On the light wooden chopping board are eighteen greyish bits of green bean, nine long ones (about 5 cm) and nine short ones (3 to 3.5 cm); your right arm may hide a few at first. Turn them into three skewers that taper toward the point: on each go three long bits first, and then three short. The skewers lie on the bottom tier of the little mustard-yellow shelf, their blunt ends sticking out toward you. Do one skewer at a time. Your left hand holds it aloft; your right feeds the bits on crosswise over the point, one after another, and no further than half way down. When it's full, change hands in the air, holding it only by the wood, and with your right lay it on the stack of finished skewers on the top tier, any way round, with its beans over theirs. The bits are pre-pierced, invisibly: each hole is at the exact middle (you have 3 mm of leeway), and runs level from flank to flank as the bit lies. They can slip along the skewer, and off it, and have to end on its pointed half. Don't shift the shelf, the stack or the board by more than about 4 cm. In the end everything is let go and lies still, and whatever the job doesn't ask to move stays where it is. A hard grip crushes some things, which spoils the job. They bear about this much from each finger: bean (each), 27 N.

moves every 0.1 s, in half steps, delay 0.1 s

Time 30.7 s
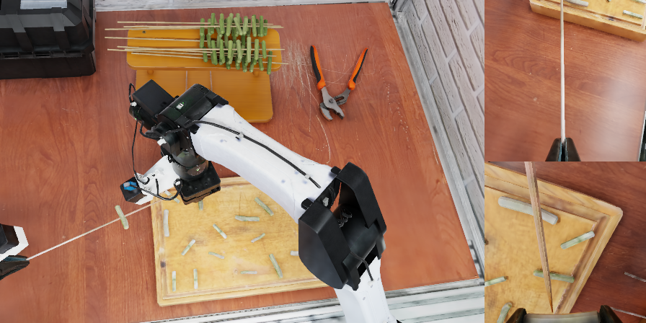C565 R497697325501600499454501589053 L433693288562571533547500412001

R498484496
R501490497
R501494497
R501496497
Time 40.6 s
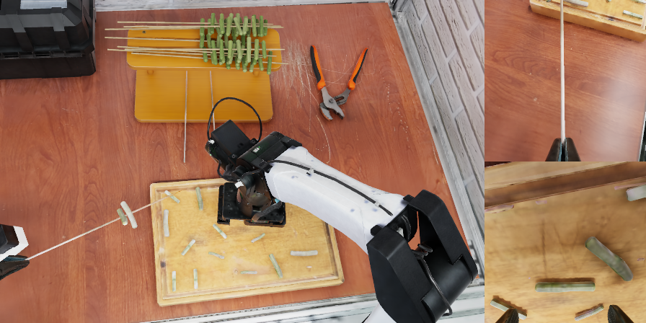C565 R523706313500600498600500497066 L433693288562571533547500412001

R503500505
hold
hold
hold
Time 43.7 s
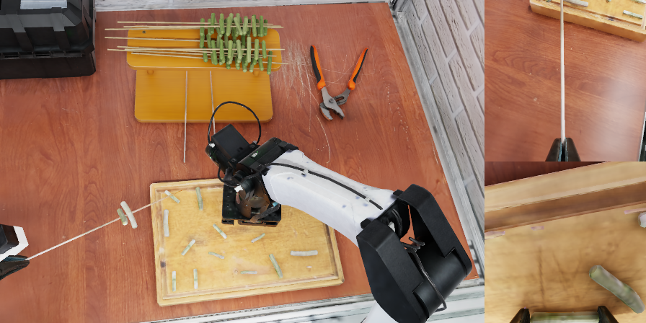C565 R523712314501600500600499497047 L433693288562571533547500412001

R503504496
R503504496
R503504496500500500507
R503484496
R503464496
R494442501500490500500
R483420507500480500500
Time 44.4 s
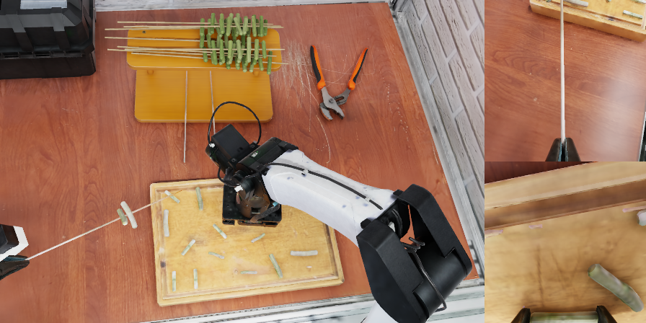C565 R524711314502600498600498498046 L433693288562571533547500412001

R470422516502448504500
R470440516501422502500
R470464507499400498500
R464476506498390496500
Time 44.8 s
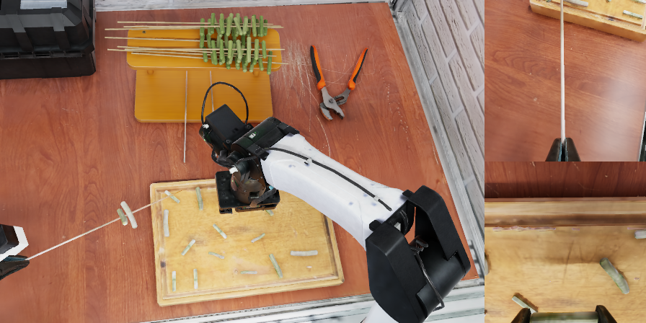C565 R519702318501600500595499532046 L433693288562571533547500412001

R458472511499384498500
R455468518501382502500
R456466519501380502500
R457468517501380502500
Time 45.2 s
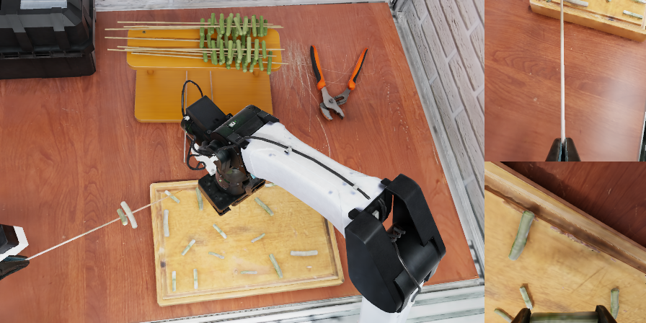C565 R513701321501600499570500572046 L433693288562571533547500412001

R456468515500380500500
R455468513500380500500
R457468512500380500500
R459470509500380500500
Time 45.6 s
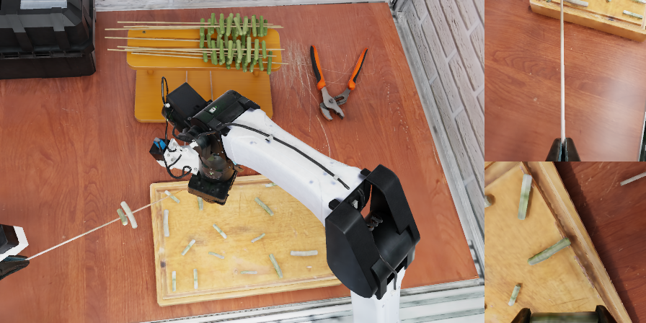C565 R506699326501600501520499598046 L433693288562571533547500412001

R467472502498388501500
R471474497498398501500
R468476488497418499500
R463476479498436501500
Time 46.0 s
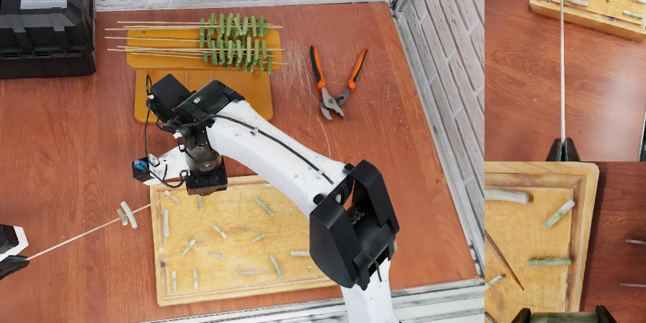C565 R502697328501600501472500596046 L433693288562571533547500412001

R468480474498454501500
R479482475498468501500
R489482483498482501500
R493482490498490501500
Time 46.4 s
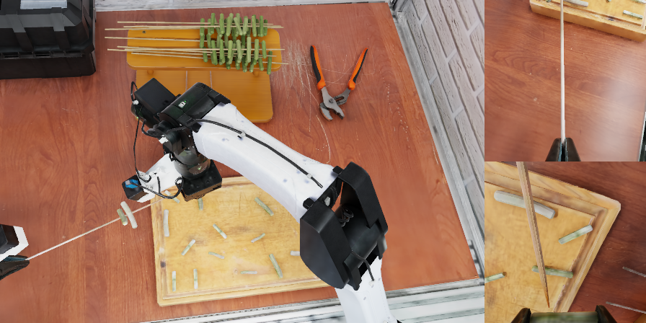C565 R498697325501600500455501589046 L433693288562571533547500412001

R493482492499494503500
R493482492
R495482491
R495482491
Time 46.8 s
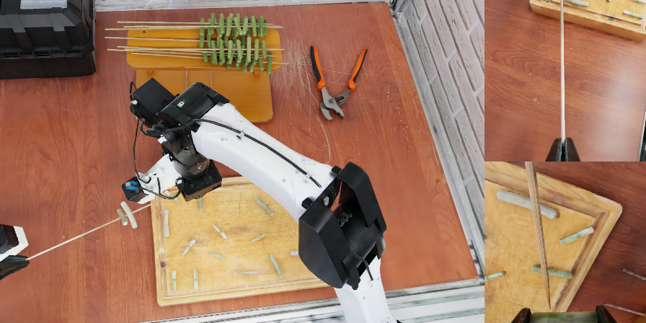C565 R498697326502600500453501589046 L433693288562571533547500412001

R495482491
R494484494
R495486496
R496488497
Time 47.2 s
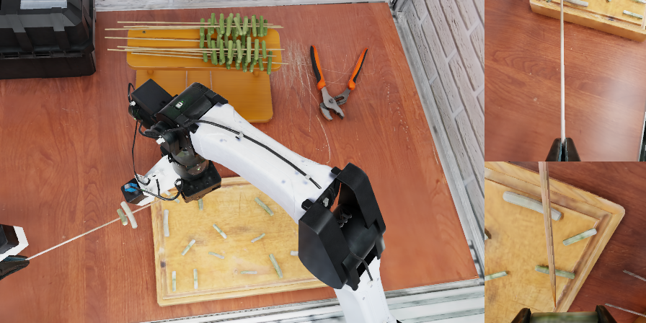C565 R498696325502600500452501588046 L433693288562571533547500412001

R497490499
R497490499
R497490499
R497490499
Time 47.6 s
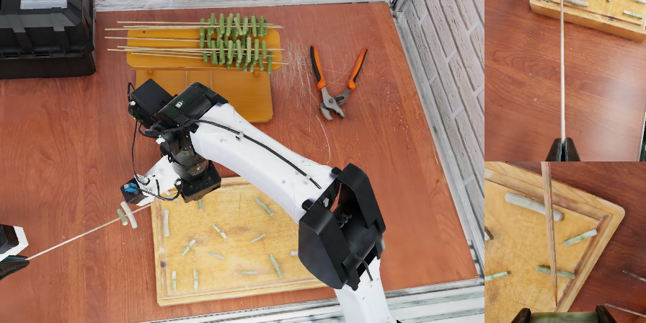C565 R498696324501600499452501588046 L433693288562571533547500412001

R498492501
R500494500
hold
hold
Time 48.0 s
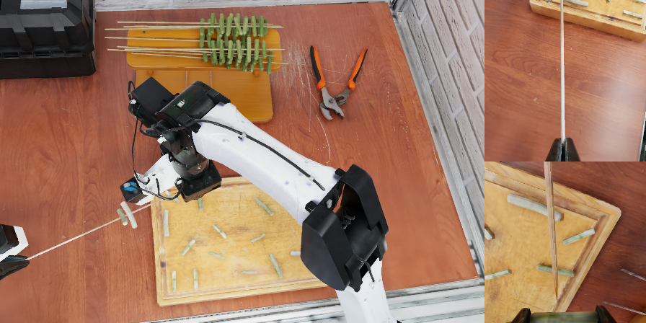C565 R497695324500600500452500588046 L433693288562571533547500412001

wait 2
R499504498
R497506499
R497506499
R497506499
R497506499
R498506501
R500506500
R500506500
R500506500
R500506500
R500506500
R502506499
R502506499
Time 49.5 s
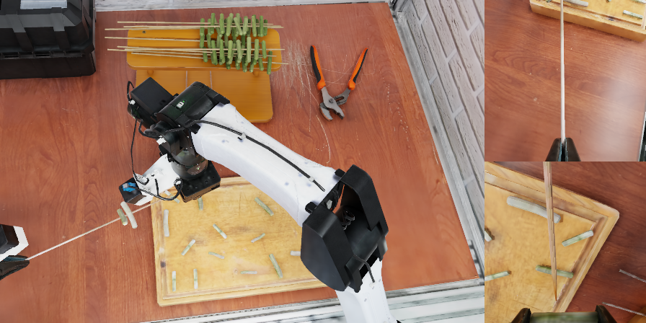C565 R497695324500600500452500588046 L433693288562571533547500412001

R502504499
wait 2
R495502496
R493502490
R488502486
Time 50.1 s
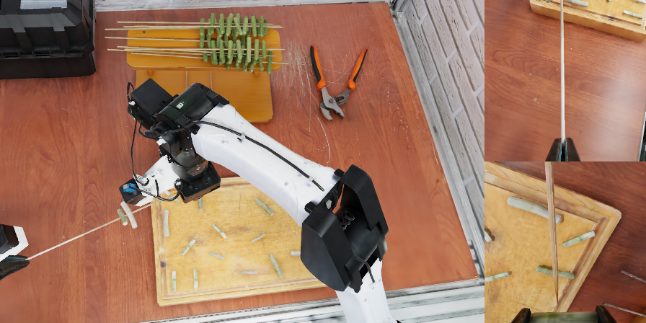C565 R497695324500600500452500588046 L433693288562571533547500412001

R487502484
R487502484
R488502486
R483502486
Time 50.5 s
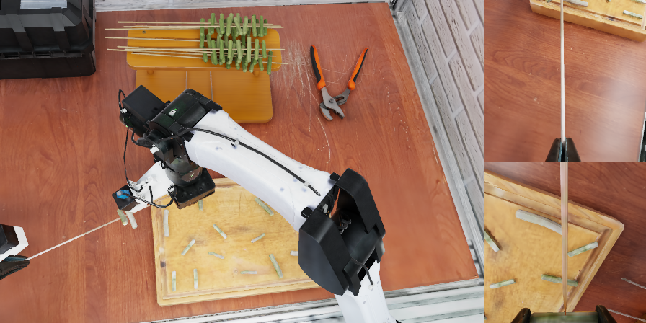C565 R495695321500600500452500588046 L433693288562571533547500412001

R476500486
R458500477497500504500
R439498472494498506500
R419498460491498509500
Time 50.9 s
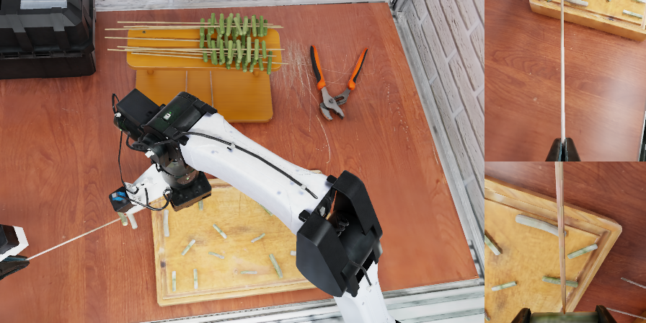C565 R491694320499600502452498588046 L433693288562571533547500412001

R417502456490500507500
R434506463491504505500
R449506469492504502500
R468506479493504499500
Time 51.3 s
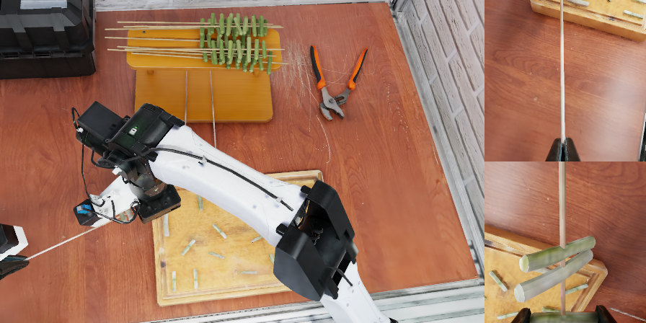C565 R478693314494600500451497587046 L432693288562571533548499412001

R482508487494504497500
R493510490494504497500
R496510493
R497510495
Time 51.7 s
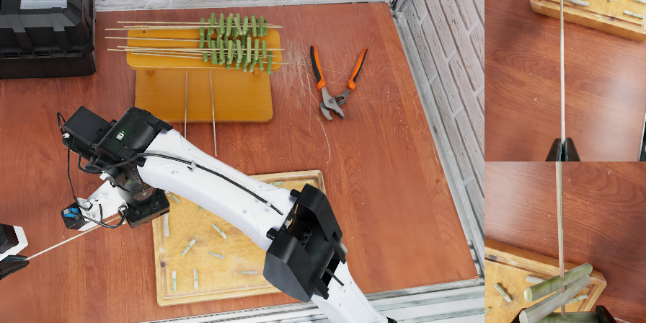C565 R476693312494600499452498588046 L432693288562571533548500412001

R498510496
R498510496
R498510496
R499510498
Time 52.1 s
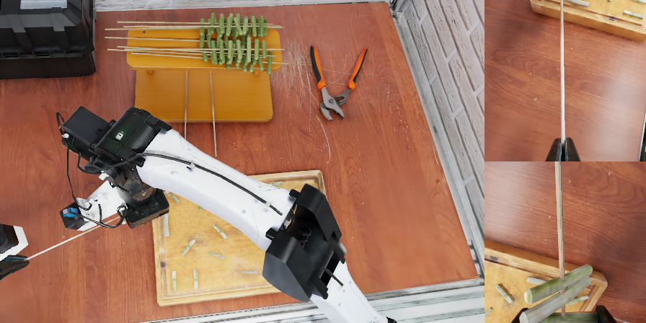C565 R476693312495600498452499588046 L432693288562571533548500412001

R501506497
R502504499
hold
hold
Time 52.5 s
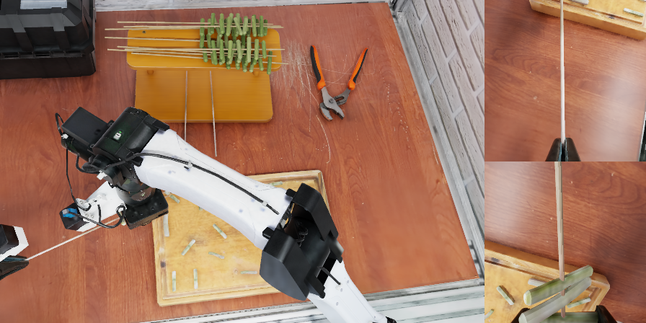C565 R476694312495600497452500588046 L432693288562571533547500412001

R500502500500500500514
R500502500500500500513
R500502500500500500508
hold
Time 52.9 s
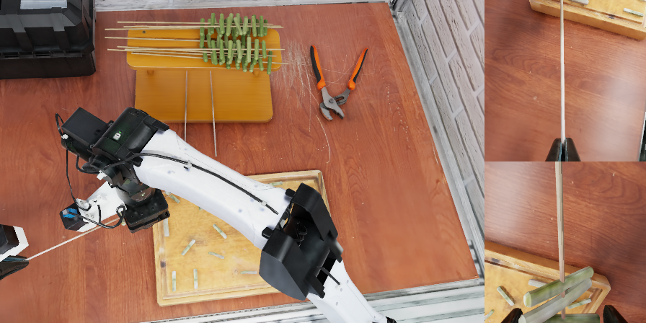C565 R476694312495600497452501588059 L432693288562571533547500412001

hold
hold
R505488504
R509478509
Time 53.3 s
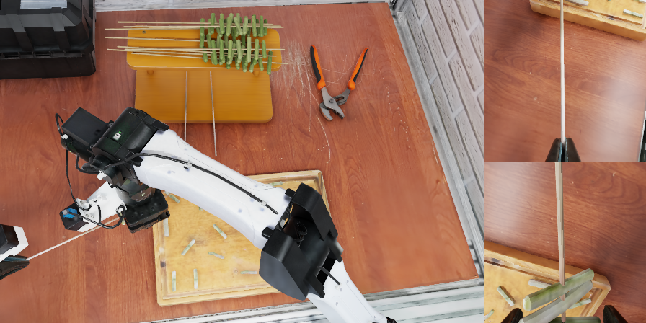C565 R476694312495600497452501588059 L432693288562571533547500412001

R515454515
R520436521
R555450509501492497500
R594476497501486493500
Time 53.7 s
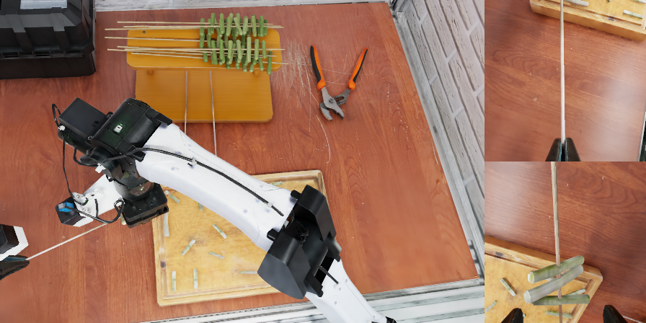C565 R476687313493600498452499588059 L432693288562571533547500412001

R634494482501478490500
R632476487508470502500
R611496499516468512500
R592532509518466513500
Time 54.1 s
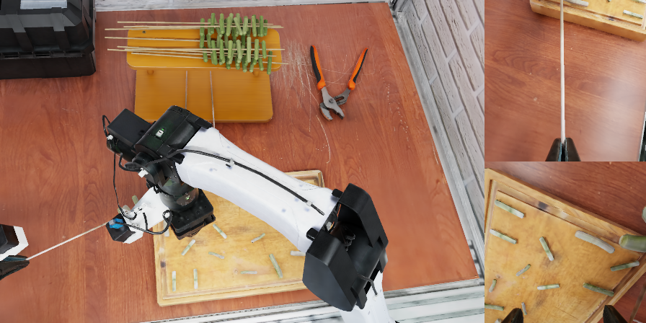C565 R500689306503600491445509583059 L432693288562571533547500412001

R566568512518468508500
R543582520517472507500
R519562526517476511500
R510540531518482513500
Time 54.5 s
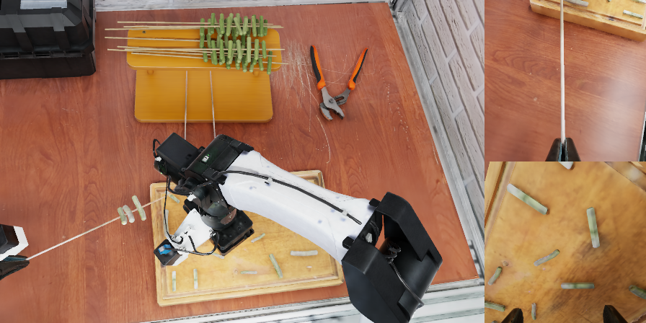C565 R512704303506599491435510575059 L432693288562571533547500412001

R501512531518486513500
R499500528517490511500
R500490525514494508500
R503486521513496507500
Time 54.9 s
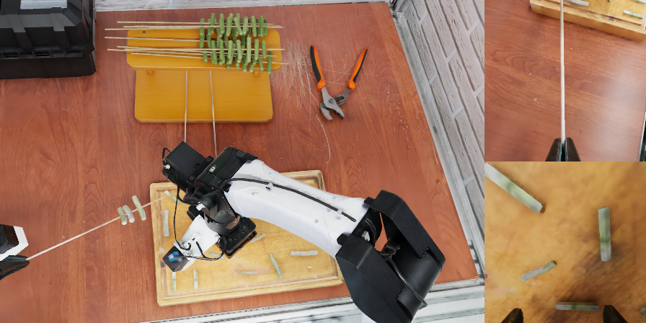C565 R512708305503600495431506572059 L432693288562571533547500412001

R505484518512496505500
R506484515509498504500
R508484514509498504500
R506482515508498502500
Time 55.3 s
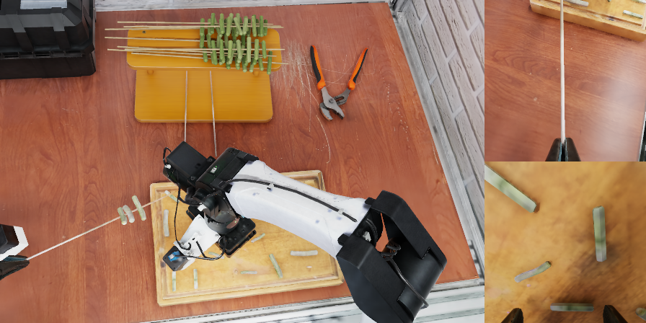C565 R512708306502600496431504572059 L432693288562571533547500412001

R505484513508498502500
R504490507
R502498504
hold
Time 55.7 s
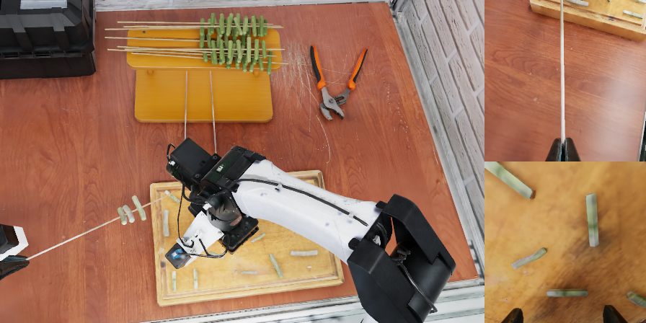C565 R512706307500600500430500571059 L432693288562571533547500412001

hold
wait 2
R499514503500504500495
R498526508500508500495
R498534508500510500495
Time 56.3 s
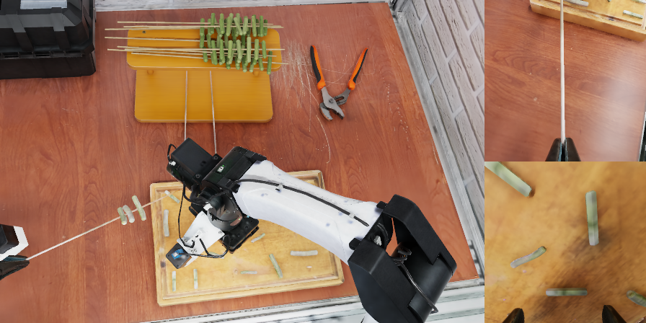C565 R512707308500600501430499572054 L432693288562571533547500412001

R498540508497508499500
R497538504496508497500
R498534501496506497500
R497524499
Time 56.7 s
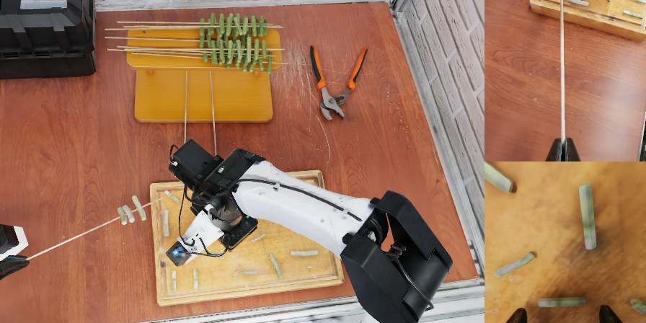C565 R512710309499600501432499573053 L432693288562571533547500412001

R499518498
R499516498
R501516497496504497500
R501516497496504497500
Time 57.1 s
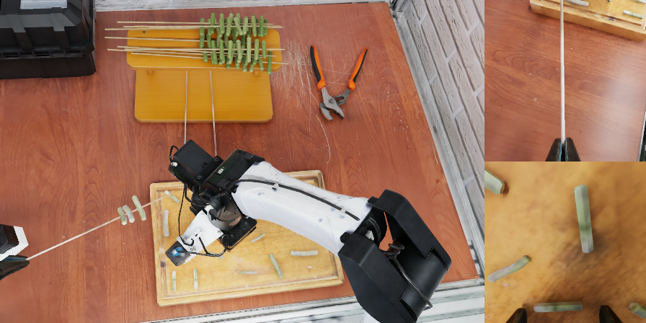C565 R512710309499600501432498573053 L432693288562571533547500412001

R500516496495504496500
R500514496496504497500
R501508497
hold
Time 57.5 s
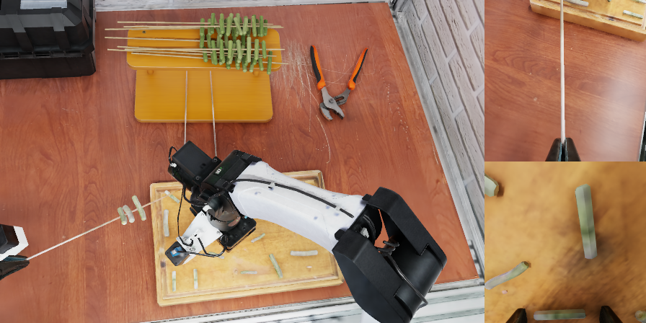C565 R512712309500600500433500574053 L432693288562571533547500412001

hold
R499502498499500498495
R499504498499500498495
R501504497499500498494
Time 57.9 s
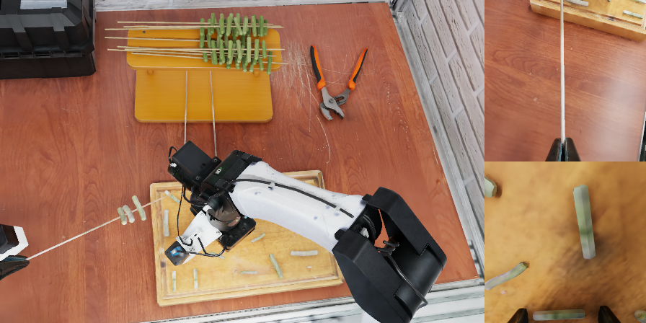C565 R512712309500600500433500574049 L432693288562571533547500412001

R501504497499500498494
R501502497499500498494
R501502497499500498494
R501502497499500498494
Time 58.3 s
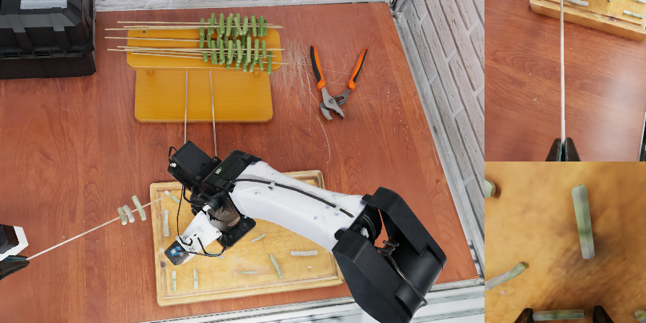C565 R512712309500600500433500575041 L432693288562571533547500412001

R501502497499500498494
R502502499499500498494
R502502499499500498494
hold
